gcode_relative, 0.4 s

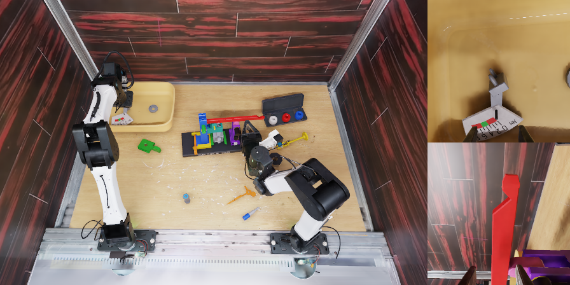R 389 -124 172, 99 13 0, 0 -3 -100, 35. L 546 397 104, 40 18 -90, 2 -98 -19, 36. Camera -137 -15 981, 49 2 -87, 2 -100 -1

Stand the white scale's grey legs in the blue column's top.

T1 G91 G1 X0.0 Y0.0 Z0.0 A0.0 B0.0 C0.0 S34.1
T2 G91 G1 X-0.7 Y0.1 Z-1.3 A0.0 B0.2 C0.0 S36.2
